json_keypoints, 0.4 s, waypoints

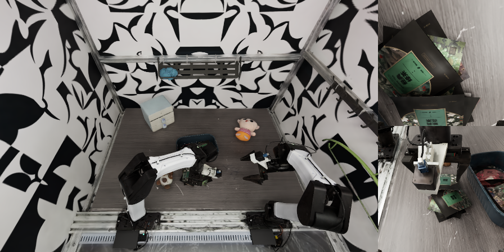R 183 -189 185, 7 91 -40, 100 -8 0, 86. L 198 24 79, 5 -6 -100, -97 22 -7, 86. Camera -124 71 883, 63 -1 -78, -1 -100 0
{"right": {"points": [174.7, -298.1, 232.7, 130.5, -184.3, 184.7, 236.4, -192.8, 184.5]}, "left": {"points": [191.8, 31.0, 199.0, 146.4, 35.5, 76.0, 250.0, 12.0, 82.9]}}

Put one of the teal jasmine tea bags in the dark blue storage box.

{"right": {"points": [174.6, -298.1, 232.9, 129.6, -184.1, 184.9, 237.0, -192.9, 184.4]}, "left": {"points": [199.8, 35.9, 183.9, 157.9, 38.5, 59.3, 263.5, 19.8, 70.0]}}
